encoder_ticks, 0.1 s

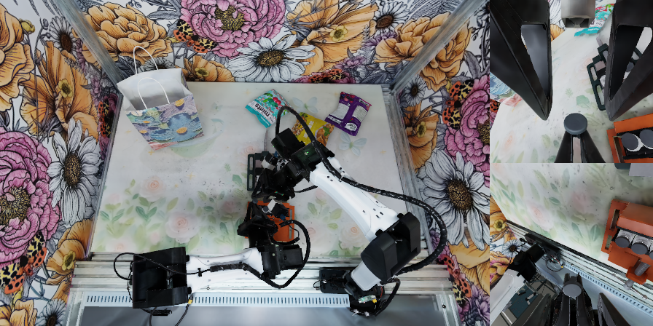R joints 36 108 91 -69 -42 37, 231 2 164, -34 58 -74, -11 -81 -58, 42. L joints -79 103 66 -54 -68 -53, 207 23 141, 91 17 -37, -9 -81 -58, 8. Camera 58 51 912, 35 0 -94, 4 -100 1
2457,3273,3087,1265,1569,2471,42,1145,3224,2803,1432,1270,1445,8

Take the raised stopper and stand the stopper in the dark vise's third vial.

2464,3282,3088,1272,1570,2472,42,1145,3224,2803,1432,1270,1445,5
